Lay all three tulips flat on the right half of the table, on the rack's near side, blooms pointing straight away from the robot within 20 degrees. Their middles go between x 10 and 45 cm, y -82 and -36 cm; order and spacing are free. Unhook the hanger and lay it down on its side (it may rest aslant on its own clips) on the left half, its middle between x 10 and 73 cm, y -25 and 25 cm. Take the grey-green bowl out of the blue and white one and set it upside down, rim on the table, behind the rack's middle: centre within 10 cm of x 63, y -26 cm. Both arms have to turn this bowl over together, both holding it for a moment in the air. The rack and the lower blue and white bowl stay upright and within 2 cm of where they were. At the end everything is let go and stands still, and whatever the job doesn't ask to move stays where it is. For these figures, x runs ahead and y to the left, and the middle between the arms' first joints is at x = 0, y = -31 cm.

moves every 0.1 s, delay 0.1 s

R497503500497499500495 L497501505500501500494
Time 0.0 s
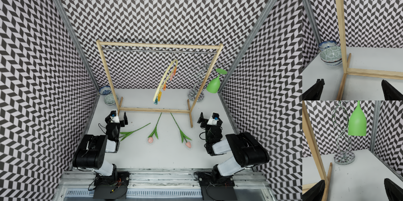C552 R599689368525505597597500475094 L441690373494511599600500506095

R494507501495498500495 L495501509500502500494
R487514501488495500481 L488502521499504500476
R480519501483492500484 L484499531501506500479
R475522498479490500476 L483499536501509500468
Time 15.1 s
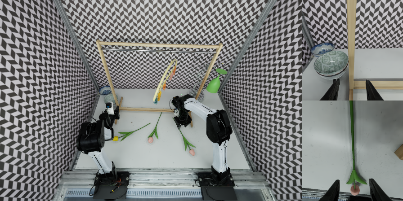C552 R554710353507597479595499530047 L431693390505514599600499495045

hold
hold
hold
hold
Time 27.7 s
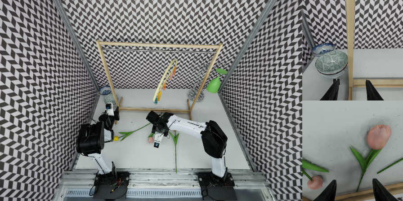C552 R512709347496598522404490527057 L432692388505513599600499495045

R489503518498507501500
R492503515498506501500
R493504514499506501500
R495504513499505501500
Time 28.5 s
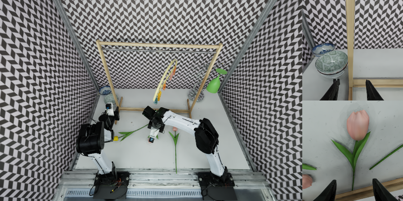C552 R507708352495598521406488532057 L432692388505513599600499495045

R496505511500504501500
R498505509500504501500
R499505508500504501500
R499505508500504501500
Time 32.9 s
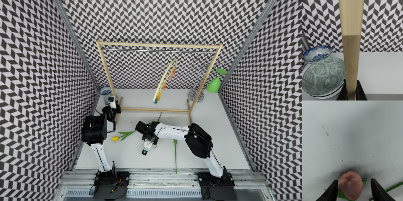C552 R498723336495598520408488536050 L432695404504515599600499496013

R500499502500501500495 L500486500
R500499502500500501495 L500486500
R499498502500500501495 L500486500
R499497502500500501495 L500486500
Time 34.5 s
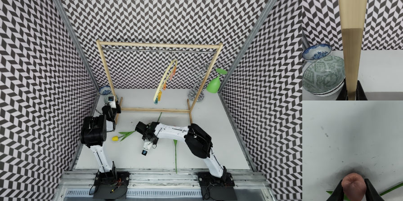C552 R498723337495598520408488536032 L432695403504518598600499496013

L499489502504500500500
L500491502504500500500
L500491502504500500500
L500492502503500500500
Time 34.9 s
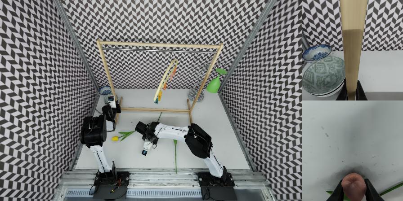C552 R498723337495598520408488536032 L432694404504517598600499496014

L500494501
L500496501
L499498500
hold
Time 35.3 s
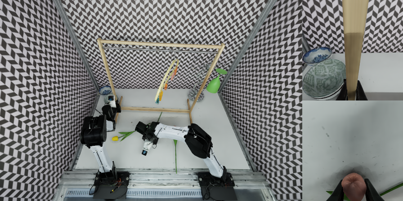C552 R498723337495598520408488536032 L432693404504515599600499496014

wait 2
R498497497499500501500
R496494493498500502500
R492490483496500502500
R489486473494500503500
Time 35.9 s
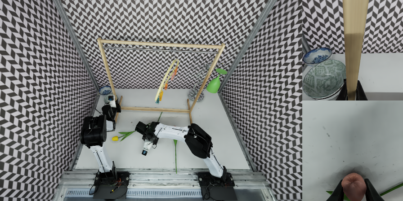C552 R498723336496598519408489537032 L432692404504515599600499496014

R483488460493500504500
R482491452493500504500
R483492455494501504500
R485497459495501504500
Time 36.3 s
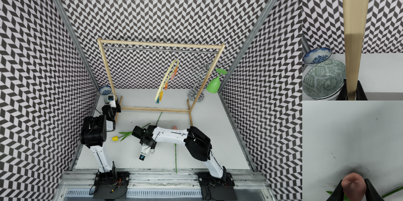C552 R494721326494599515407489536032 L432692404504515599600499496014

R487502463496502503500
R491503470497502503500 L500501500
R493505476497502502500 L500502500
R497504485497502501522 L500506500
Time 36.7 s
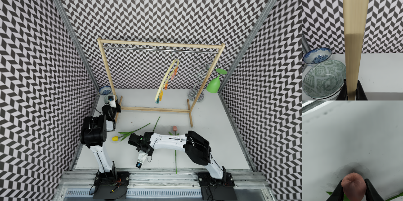C552 R489722316493599513407488536032 L432692404504515599600499496014

R499503492498502501522 L500510500
R500502494498501501513 L500512500
R500500495 L500516500
R501491497501500500500 L500519499498500500533
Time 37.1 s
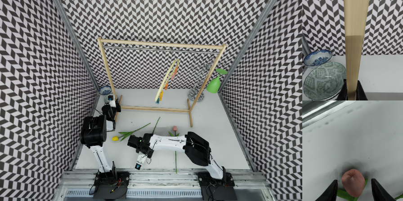C552 R489722315492599513408488537054 L432690404505512599600500495014

R502481500504500499500 L499521499497499500533
R504473507505500498495 L500533497491500501519
R505466513506500498495 L501553495483500501500
R510472525501500497495 L501560484479500501500
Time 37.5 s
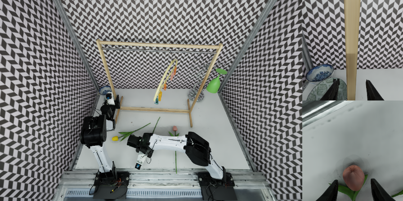C552 R489718316494599515408489537049 L432679405504495600600499496046

R517481534496499496500 L500561473478500501500
R522491539493499495500 L500558466479500501500
R523500535491498494500 L501546468482500501500
R519508522490496494500 L503538474485501501500
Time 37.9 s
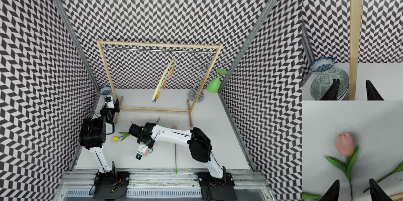C552 R493709331495599515409489541047 L431684398503500600600498497046

R514513513489495494500 L503540479484501501500
R511514506490495494500 L503544481483501501500
R509512505491495495500 L503547484482501501500
R508510504492496496500 L503547485482501501500
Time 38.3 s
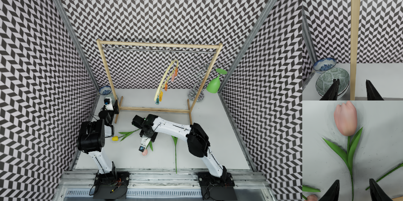C552 R496711336498600508408495539047 L431681394503499600600499497046

R509510504492497497500 L503547486482501501500
R508510503493498497500 L503547488483501501500
R507510502493498497500 L503547490483501501500
R506511502494498497500 L503548492482501501500
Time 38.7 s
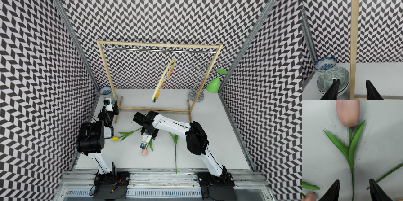C552 R497710339499600505408497538047 L431681393503498600600499497046

R506511502494498497500 L503549492482501501500
R506511499494498497500 L503550492482501501500
R505510497495499497500 L503550492482501501500
R504510495495499498500 L502546494483501501500
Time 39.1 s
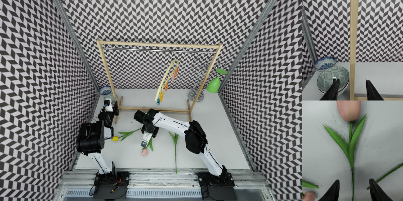C552 R498711340500600503407499538047 L431683391504500600600499496046

R503510495496499498500 L501540497484500500500
R502510496496499498500 L501534498486500500500
R502510496496499498500 L501528498489500499500
R502509496497499498500 L501521499492500499500
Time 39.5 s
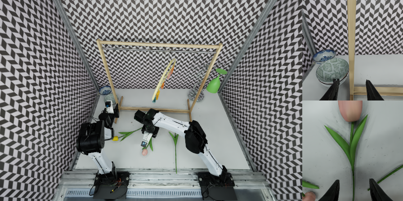C552 R498712340501600501407500537047 L431690391504509599600500496046

R502505498 L500513499495500499500
R501501499 L500504500
hold
L500497500
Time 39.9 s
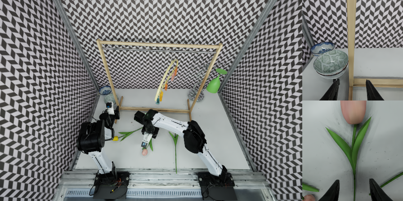C552 R499713339501600500407501537047 L431694390504515599600499496046

L500495501
L500495501
L500495501
L500495501
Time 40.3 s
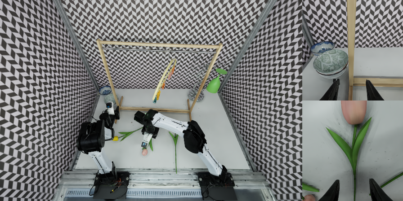C552 R499713339502600500407502537047 L431694390504515599600499496046

L500495501
L500495501
L500495501
L500496501
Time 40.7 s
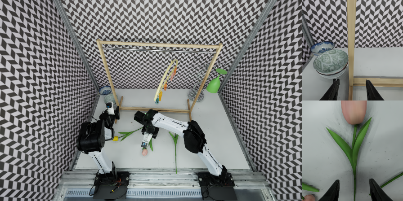C552 R499713339502600500407502537047 L431694390504515599600499496046

L500496501
L500496501
L500496500
L500496500
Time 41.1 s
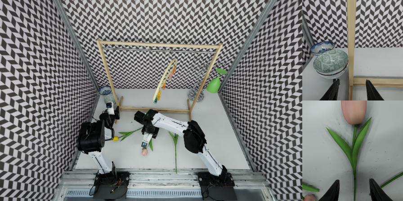C552 R499713339502600500407502537047 L431694390504515599600499496046

L500497500
L500497500
L500498500
hold
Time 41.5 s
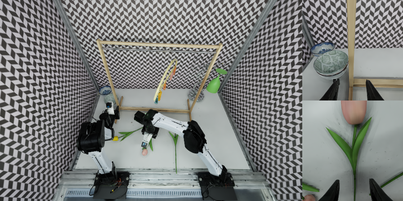C552 R499713339502600500407502537047 L431694390504514599600499496046

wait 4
R501505503
R502509506
R504518512
R505525516
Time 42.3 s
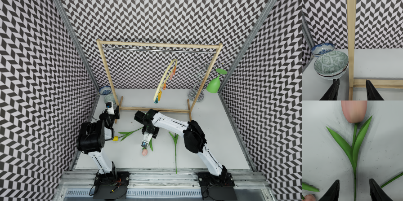C552 R500714340502600499407502537047 L431693390504514599600499496046

R503526516
R501523514
R498518511
R497515508501499502500
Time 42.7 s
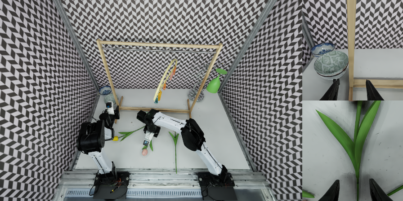C552 R502721344503600499408503538047 L431693390504514599600499496046

R497513507
R498511506
R498511504
R498512503
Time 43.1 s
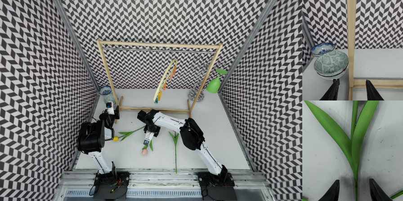C552 R502723346502600499408502538047 L431693390504514599600499496046

R498513502
R498512502
R499510502
R498507502
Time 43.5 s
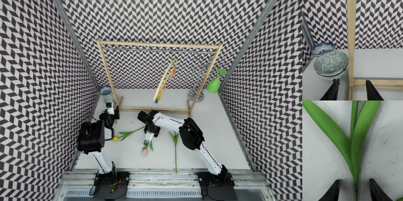C552 R502726346502600499408503538047 L431693390504514599600499496046

R498506501
R498506501
R498506501
R498506501500500501460
R498506501500500501460
R501506500500500500473
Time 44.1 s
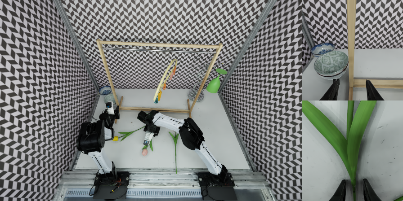C552 R501726347500600500407500538005 L431693390504514599600499496046

R503506498499500498494
R504505498
R504505498
R504506498
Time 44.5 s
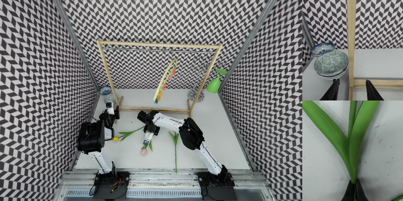C552 R501726347500600500407500538004 L431693390504514599600499496046

R503506498
R504505498
R503505498
R504506498
R504506498
R503505498
R503505498
R503506498
R503505498
R504506498
R503500498
R503495498
R505483498
R507471498499501498497
R517463500500507499497
R525457502501512501497
R531455502502515502497
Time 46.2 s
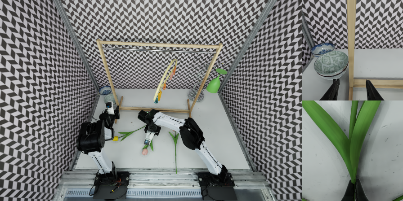C552 R505723346504600497409505541004 L431693390504514599600499496046

R535454502503518503497
R535458501503520503497
R537466500503522503497
R538472501503523503497
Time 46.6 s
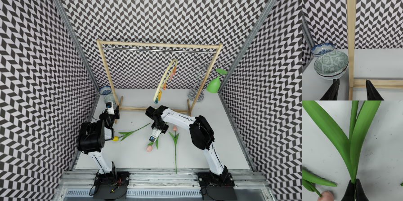C552 R519715346505600496418506557004 L431693390504514599600499496046

R538477502504524503497
R536479504505525504497
R535481505505526505497
R535482506506527505497
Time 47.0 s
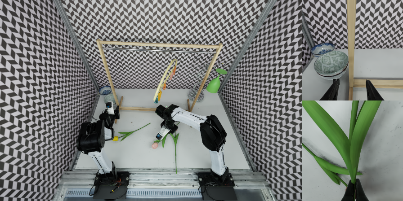C552 R534713345506600494434508575004 L431693390504514599600499496046

R535482506506527505497
R534482506506528504497
R534483505506528504497
R534484505506529504497
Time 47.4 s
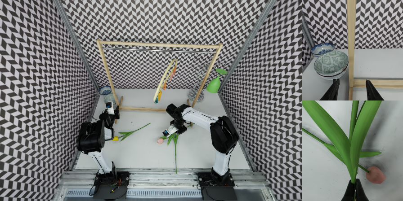C552 R548712345505600494457507590004 L431693390504514599600499496046

R535485505506529504497 L507502498496501502500
R534485506506529504497 L513503495493503504500
R532486506506529503497 L522508489487506508500
R531486505506529503497 L529515485481508512500
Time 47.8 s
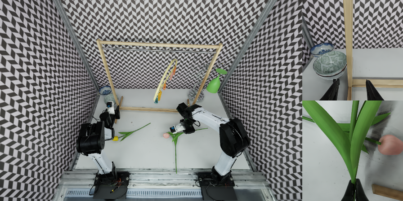C552 R562711344504600494486506599004 L434691390506516599600501493046

R529487505506529503497 L532527480475509514500
R529487505506529503497 L531536478472509515500
R528487506506529503497 L527540477470509516500
R526487506506529502497 L524539477470510516500
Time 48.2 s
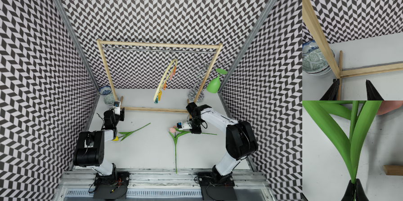C552 R574711344503600494515505599004 L446695384514536592598511481046

R525487505505529502497 L521534477471510516500
R524487505506529502497 L519531475472511516500
R523488505505529502497 L518529473472511516500
R522488504506529502497 L516528472472511516500
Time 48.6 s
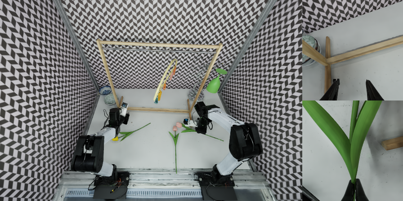C552 R584711344503600494543504590004 L453701379516558579593518467046

R520488505506529501497 L515525471472512516500
R519488505506529501497 L513523470472512516500
R518487506506529501497 L511521470472512516500
R517488506506530501497 L510523468471512516500
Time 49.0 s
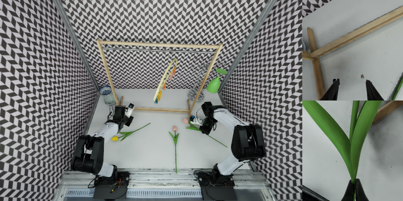C552 R592711344502600494566503575004 L460704373516576564585522453046

R516488505506530501497 L508524467470512517500
R514488505506530501497 L506523466469512517500
R512488505506530501497 L504520466470512517500
R511488506506530500497 L503517466470512517500
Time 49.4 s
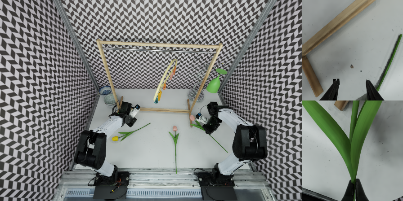C552 R597711343501600494585502552004 L464707368511590543576521438046

R509491506506531500497 L502515466470512518500
R508494507506531500497 L501513467469512518500
R507501507506531500497 L500511468469512518500
R506507508506531500497 L498509467469512518500
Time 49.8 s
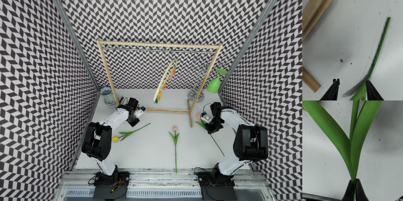C552 R601712343501600494597501526004 L468708364501598522565516426046

R503514509506527500497 L496508467470512518500
R501517510505522500497 L495507469473511516500
R501516512505517499497 L494506471476509514500
R501513513506512499497 L492504473479507512500
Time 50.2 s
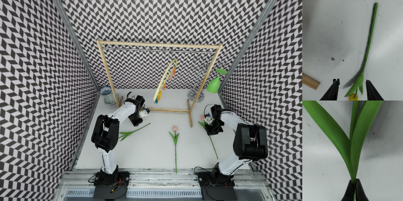C552 R601718342500600493600500504004 L470709361490599504556509418046

R501509513507508499497 L492503477483505510500
R501506513507505499497 L492503480485504508500
R501505512506503500497 L493503482487504507500
R500504512505502500497 L494503483487504507500
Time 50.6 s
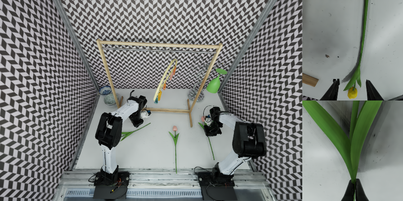C552 R601722342500600494600500499004 L470709359485599497553505415046

R500503511505502500497 L494503484488503506500
R500502510505502500497 L494503485489503505500
R500502510505502500497 L494503485490502505500
R500500509504502500497 L494503486491502505500
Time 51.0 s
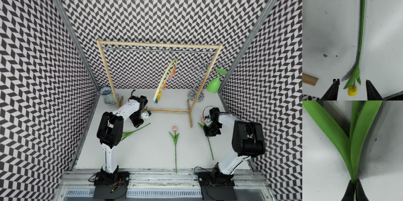C552 R601725343500600496600500499004 L470709359484598494552504415046

R500499508504502500497 L494503487491502504500
R500498506503502500533 L495503488492502504500
R500498506503502500533 L495501490494501503500
R500497506503502500523 L497500493497500502500
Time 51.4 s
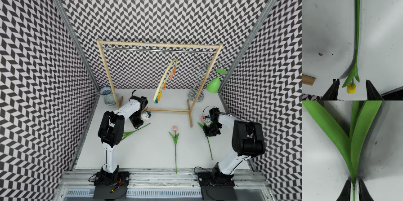C552 R601725343500600496600500499035 L469710356480597488550500414046

R500496507503501500500 L499499496
R500496506503501500500
R500496506
R500496505
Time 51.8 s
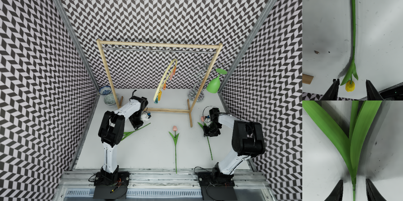C552 R601725344500600497600500498036 L469710355479597487550499413046

R500496505
R500496504
R500496504
R500496504
R500496504
R500497503
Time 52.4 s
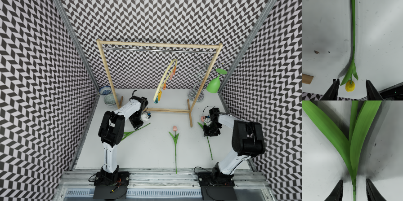C552 R601725344500600498600500497036 L469710355479597487550499413046

R500498502
hold
hold
hold
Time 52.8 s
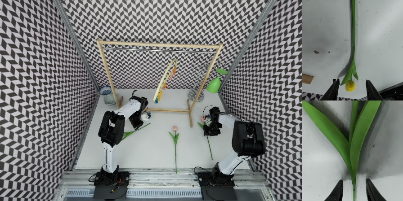C552 R601725345500600499600500497036 L469710355479597487550499413046

R500495500 L500505501
R500490500 L500511500500501499500
R498475500 L500524500
R496464498501499499500 L500535499500502499500
R495462495 L501538501
